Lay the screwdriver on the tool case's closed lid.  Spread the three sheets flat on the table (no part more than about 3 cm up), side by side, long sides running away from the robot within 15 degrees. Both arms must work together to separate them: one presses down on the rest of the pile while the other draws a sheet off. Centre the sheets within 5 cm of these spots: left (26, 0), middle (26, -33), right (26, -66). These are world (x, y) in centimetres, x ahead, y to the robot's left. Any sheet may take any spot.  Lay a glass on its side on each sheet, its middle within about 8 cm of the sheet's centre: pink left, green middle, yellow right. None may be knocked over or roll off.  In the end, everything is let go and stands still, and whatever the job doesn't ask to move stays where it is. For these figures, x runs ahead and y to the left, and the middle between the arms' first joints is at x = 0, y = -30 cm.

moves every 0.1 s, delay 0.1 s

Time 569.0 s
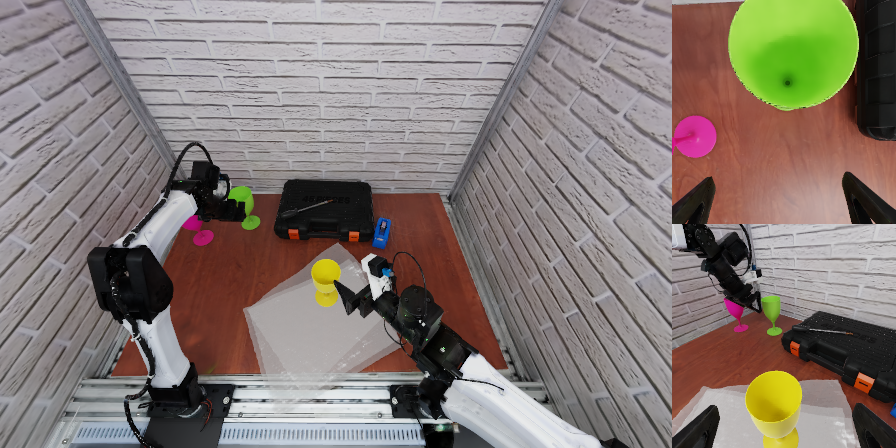C550 R512643326437521575577503564095 L415662394501589546600501497093

R499563488489495485500 L501503499
R499545490492496490500 L501503499
R500523495496498496500 L501503499
R499509496 L501503499
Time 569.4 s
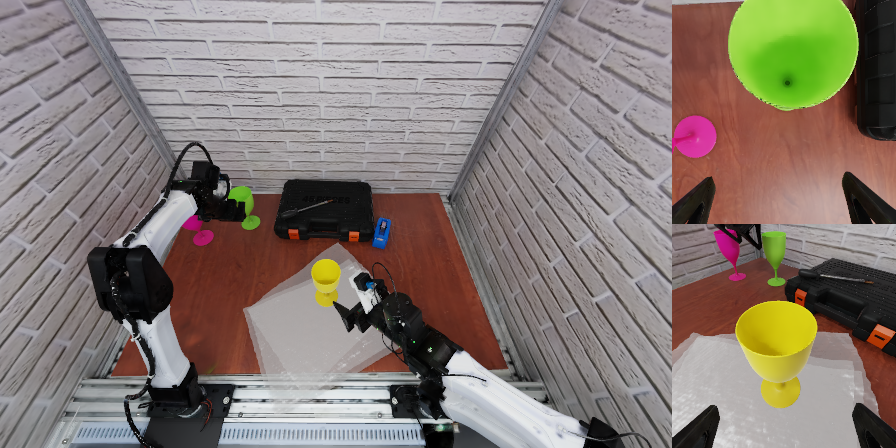C550 R512661324439539569575500566095 L415662394501589546600501497094

R498501497 L501503499
R498500498 L501503499
R498500498 L501503499
R498500498 L500503499
R498500498 L500503499
R498499498 L501503499
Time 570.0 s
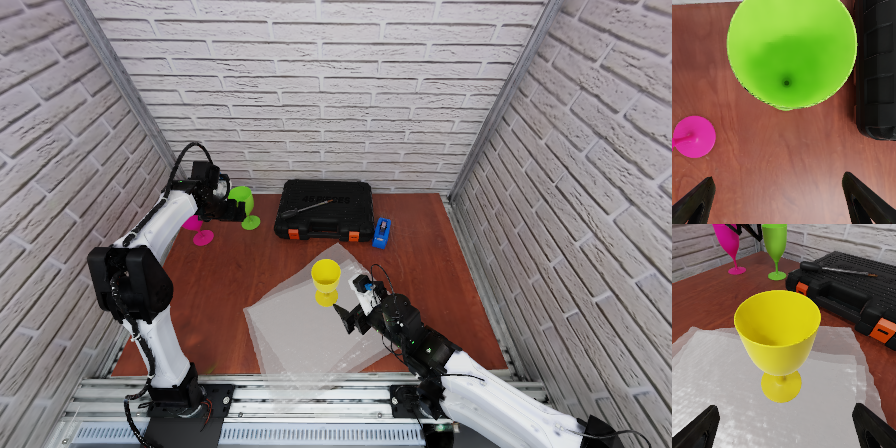C550 R512662323439539569575500566095 L415662394501589546600501496094

R499498499 L500503499
R500498500 L500503499
L500503499
L500503499
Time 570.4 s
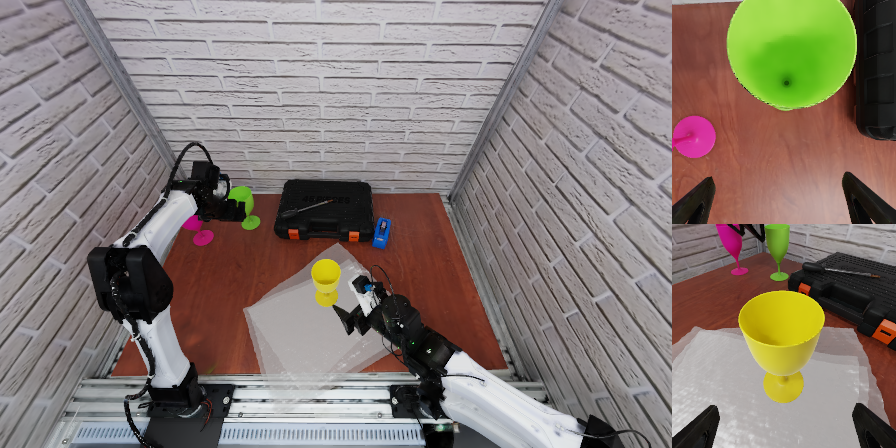C550 R512661323438539568574500567095 L415662394501589546600501496094

L500503499
L500503499
R495500506499500498500 L500503499
R490499511498501498500 L500502499
R481504518494501494500 L500503499
R474505524491501492500 L500502499
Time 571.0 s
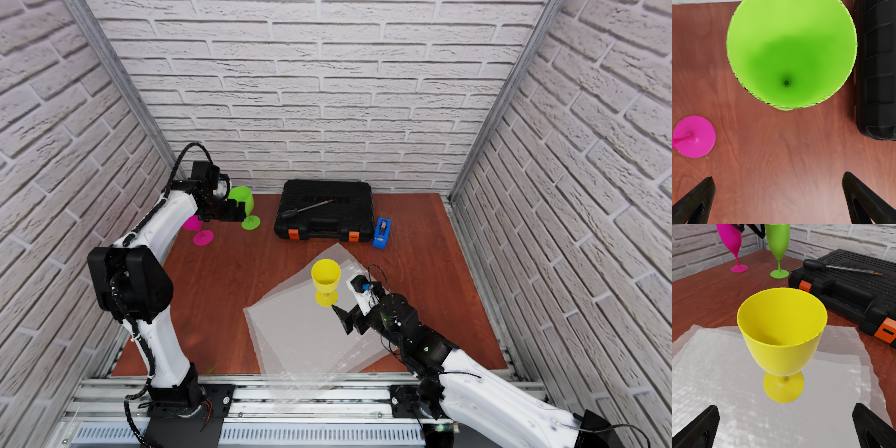C550 R510663324439542567574500567095 L415663394501589546600501496094

R470501528492500493500 L500502499
R471502529493500494500
R474501527495501495500
R476503526495501496500
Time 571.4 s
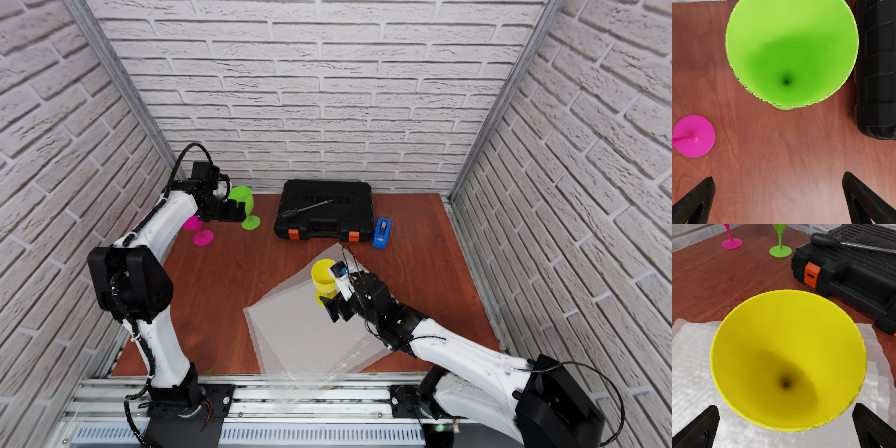C550 R501667333443555562574500568095 L415663394501589546600501496094

R482502520496501497500
R487501515497501498500
R493499509
R496499505
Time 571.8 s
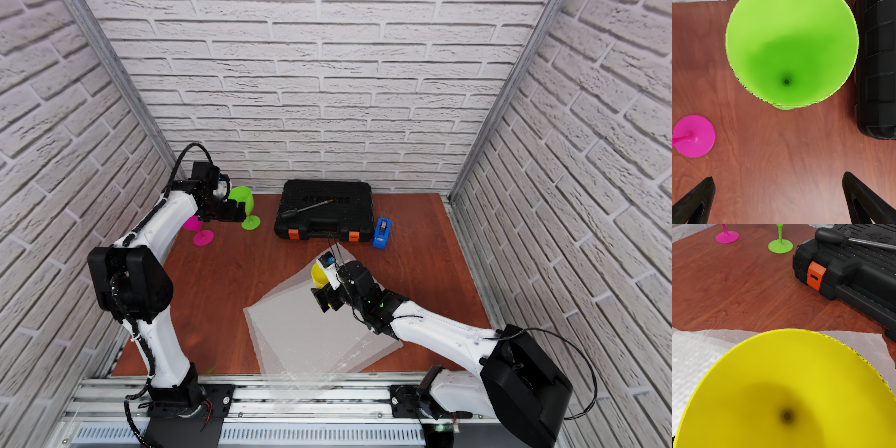C550 R496669338445558560574500568095 L415663394501589546600501496094

R498498503
R498498503
R498498503499501499474
R498498503499501499474
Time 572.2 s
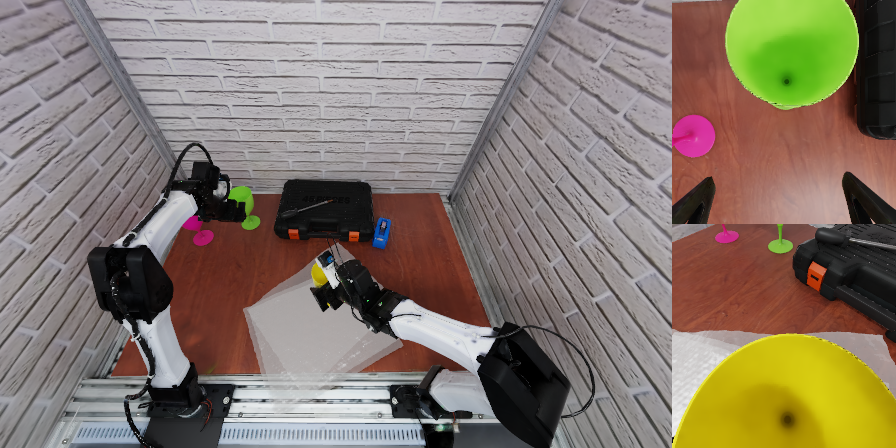C550 R496668338445558560574500568083 L415663394501589546600501496094

R499499502499501499486
R500500502499501500490
R500500502500501500490
R500500501500501500490
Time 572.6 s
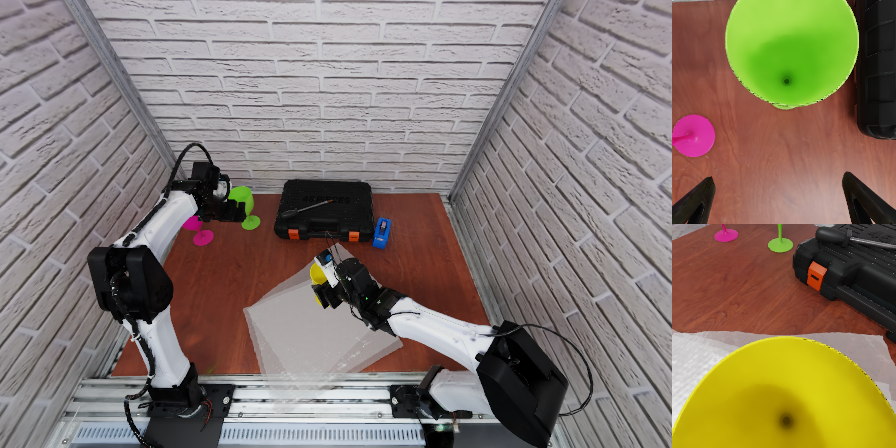C550 R495668339445559560574500568079 L415663394501589546600501496094

hold
hold
R500487501502500503490
R500474501505500505490
R505460504507501507490
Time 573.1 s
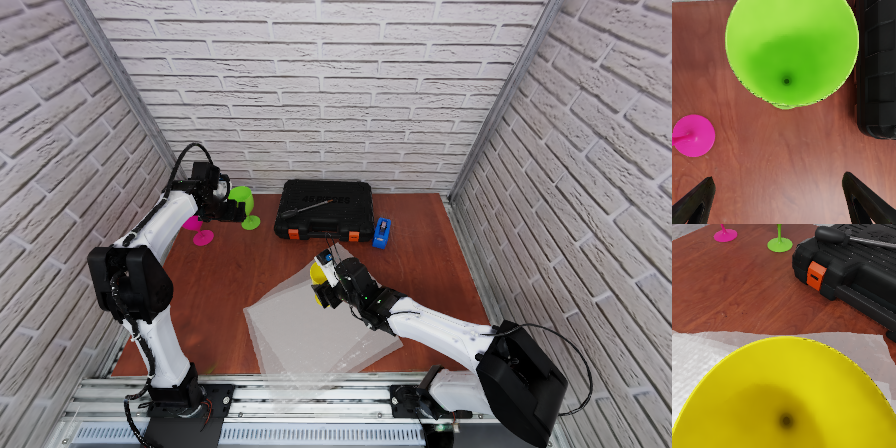C550 R495668339446559559574500567079 L415663394501589546600501496094

R509445508509503509490
R528448525503510504490
R545460539496516498490
R559471550493521495490
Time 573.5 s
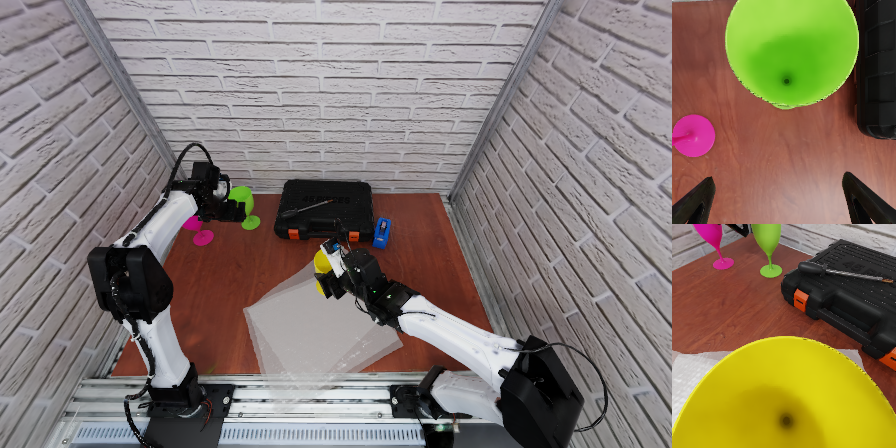C550 R502652347449553568580501560079 L415663394501589546600501496094

R564480551493523494490
R564488550493522494490
R564488550495522495490
R565485553498521497490
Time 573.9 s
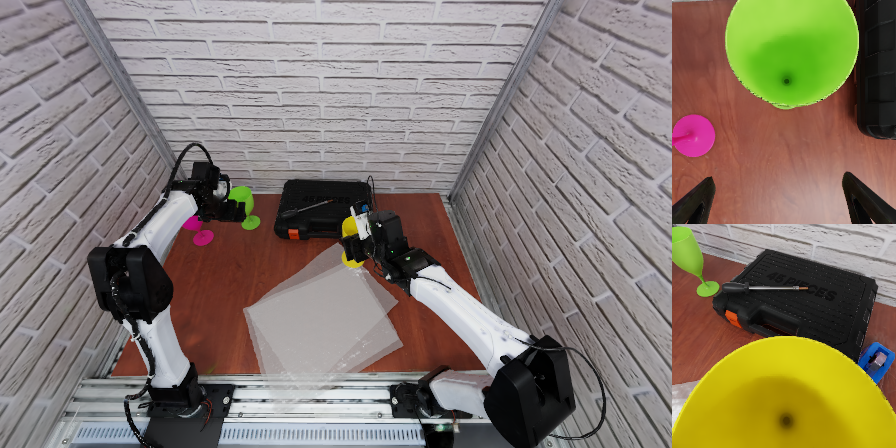C550 R524645366471559576593500536079 L415663394501589546600501496094

R565484554501520497490
R564485556505519498490
R564486558507518499490
R564487560510516500490
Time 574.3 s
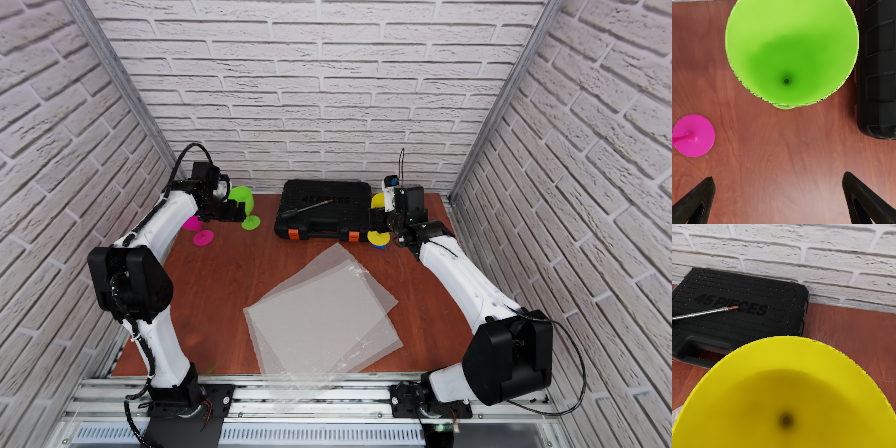C550 R546642384490559580599499513079 L415663394501589546600501496094

R564485563514515500490
R564486563517512500490
R563488562518510500490
R562493560519508500490
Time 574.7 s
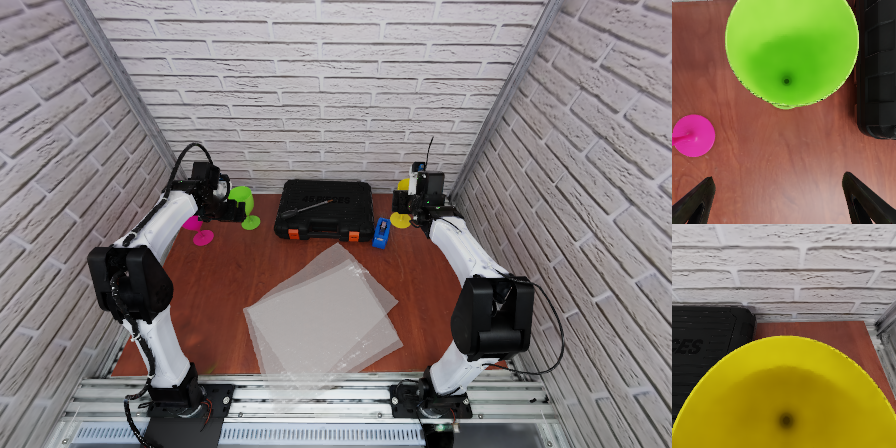C550 R569644402505553585600499494079 L415663394501589546600501496094

R560497558520506499490
R543516539510503499490
R528533521500502500490
R510539505493500500490
